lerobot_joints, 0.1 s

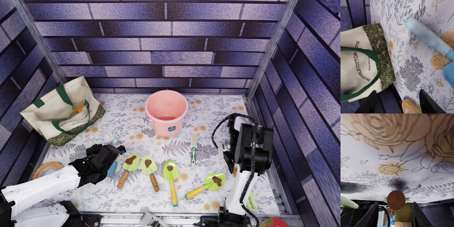R joints -12 114 73 -80 12 -21, 220 -386 35, -52 -11 -84, 21 -98 -1, 46. L joints -41 66 31 -25 -51 39, 267 250 111, 75 39 -54, -49 -22 -84, 59. Camera -142 -85 881, 64 1 -77, 1 -100 0
{"right_j1.pos": -11.5, "right_j2.pos": 114.0, "right_j3.pos": 73.4, "right_j4.pos": -79.8, "right_j5.pos": 12.2, "right_j6.pos": -21.4, "right_grip.pos": 49, "left_j1.pos": -40.7, "left_j2.pos": 65.6, "left_j3.pos": 31.3, "left_j4.pos": -25.4, "left_j5.pos": -50.7, "left_j6.pos": 38.7, "left_grip.pos": 63}

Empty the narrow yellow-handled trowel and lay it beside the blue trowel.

{"right_j1.pos": -9.2, "right_j2.pos": 110.9, "right_j3.pos": 77.4, "right_j4.pos": -86.4, "right_j5.pos": 10.3, "right_j6.pos": -15.4, "right_grip.pos": 50, "left_j1.pos": -48.3, "left_j2.pos": 68.2, "left_j3.pos": 35.2, "left_j4.pos": -35.7, "left_j5.pos": -48.6, "left_j6.pos": 41.5, "left_grip.pos": 64}
